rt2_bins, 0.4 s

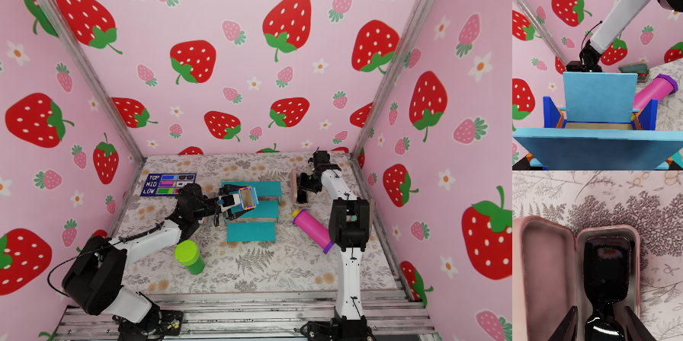R 559 -220 47, 36 30 -88, -1 -95 -32, 44. L 344 10 253, 36 -93 -8, -82 -28 -50, 72. Camera -77 -64 900, 64 6 -76, 7 -100 -2

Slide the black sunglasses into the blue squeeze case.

0 128 128 129 128 129 128 138 128 128 128 128 128 128 171
